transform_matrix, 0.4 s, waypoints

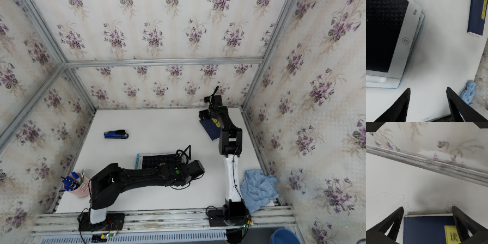R 644 -265 37, 59 24 -77, 34 -94 -4, 90. L 200 -129 70, 43 -30 -85, 35 -81 47, 64. Camera -125 -70 894, 63 -3 -77, -3 -100 1
right matrix: 0.737 0.336 0.587 0.644 0.235 -0.941 0.244 -0.265 0.634 -0.042 -0.772 0.037; gripper: 0.090
left matrix: 0.834 0.348 0.427 0.200 0.495 -0.814 -0.304 -0.129 0.242 0.465 -0.852 0.070; gripper: 0.064

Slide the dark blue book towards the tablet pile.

right matrix: 0.683 0.388 0.619 0.659 0.282 -0.921 0.267 -0.270 0.674 -0.007 -0.739 0.031
left matrix: 0.773 0.377 0.510 0.217 0.561 -0.781 -0.274 -0.132 0.295 0.498 -0.816 0.075; gripper: 0.063
